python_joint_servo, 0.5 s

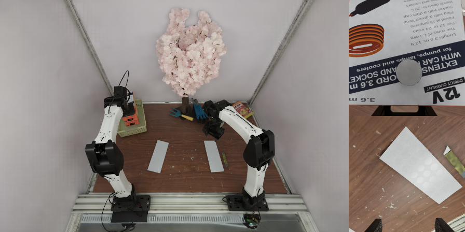R joints 26 112 105 -86 -1 68, 321 -148 151, -7 -2 -100, -67 -74 6, 59. L joints 4 102 102 -56 -7 -9, 452 364 237, 53 17 -83, 27 -96 -2, 39. Camera -120 59 887, 64 2 -77, 0 -100 -2
right.servo_j([0.448, 1.959, 1.830, -1.500, -0.011, 1.183])
right.gripper.move(0.059)
left.servo_j([0.071, 1.780, 1.772, -0.981, -0.121, -0.153])
left.gripper.move(0.039)

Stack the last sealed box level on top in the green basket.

right.gripper.move(0.060)
left.servo_j([0.139, 1.942, 1.918, -0.913, -0.070, -0.097])
left.gripper.move(0.036)
